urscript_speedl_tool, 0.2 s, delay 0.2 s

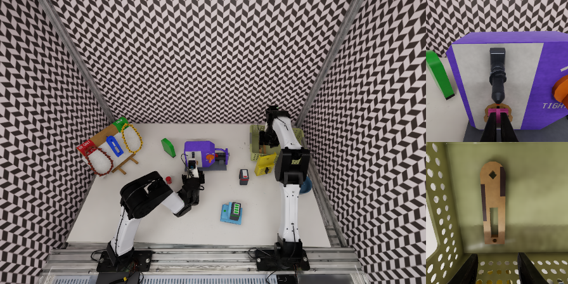R 279 799 623, 2 99 14, 99 0 -12, 46. L -96 797 502, -4 11 99, 100 0 4, 4. Camera 878, 0 78 63, 100 0 0

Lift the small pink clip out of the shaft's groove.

speedl(in_tool([0.000, 0.000, 0.000, 0.00, 0.00, 0.00]), a=5) # right
rq_move(131) # right
speedl(in_tool([-0.002, -0.001, 0.001, 0.00, 0.00, 0.00]), a=5) # left
rq_move(255) # left
